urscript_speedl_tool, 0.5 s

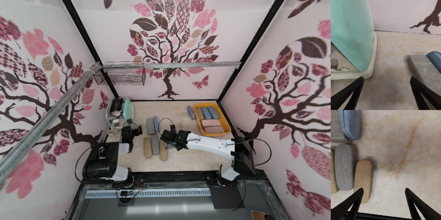R 57 690 271, -5 92 38, 99 -1 15, 89. L -267 730 426, -4 43 90, 100 -4 6, 94. Camera 801, 0 77 64, 100 1 0

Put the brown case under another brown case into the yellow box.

speedl(in_tool([-0.080, -0.116, -0.034, 0.00, 0.01, 0.01]), a=5) # right
rq_move(13) # right
speedl(in_tool([0.000, 0.000, 0.000, 0.00, 0.00, 0.00]), a=5) # left
rq_move(1) # left
